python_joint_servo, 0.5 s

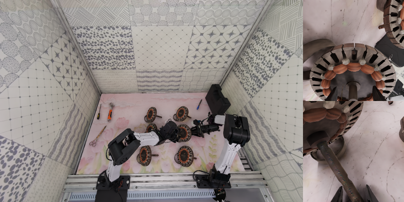R joints -13 121 66 -52 -57 -101, 320 -235 16, 4 86 -51, 98 -14 -16, 29. L joints -55 112 65 12 7 -116, 283 -138 84, 35 -74 -57, 70 -20 69, 49. Camera -94 69 906, 63 0 -77, -1 -100 0
right.servo_j([-0.224, 2.109, 1.150, -0.912, -0.998, -1.756])
right.gripper.move(0.029)
left.servo_j([-0.963, 1.956, 1.135, 0.210, 0.123, -2.028])
left.gripper.move(0.049)

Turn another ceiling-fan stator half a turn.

right.servo_j([-0.225, 2.112, 1.154, -0.926, -1.011, -1.757])
right.gripper.move(0.026)
left.servo_j([-0.968, 1.954, 1.135, 0.204, 0.112, -2.033])
left.gripper.move(0.007)
